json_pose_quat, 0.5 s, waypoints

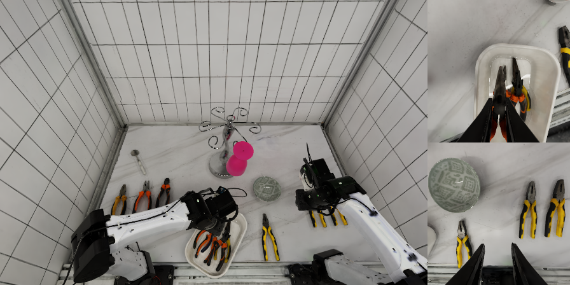R 210 -267 136, 29 0 -96, 0 -100 0, 39. L 152 65 109, 26 -14 -95, -45 -89 1, 19. Camera -132 57 884, 65 0 -76, -1 -100 -1
{"right": {"position": [0.210, -0.267, 0.136], "rotation": [0.001, -0.989, 0.002, -0.146], "gripper": 0.039}, "left": {"position": [0.152, 0.065, 0.109], "rotation": [0.038, 0.962, -0.228, 0.145], "gripper": 0.019}}

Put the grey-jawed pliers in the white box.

{"right": {"rotation": [0.002, -0.989, 0.000, -0.147], "gripper": 0.040}, "left": {"position": [0.152, 0.063, 0.116], "rotation": [0.037, 0.961, -0.222, 0.159], "gripper": 0.000}}
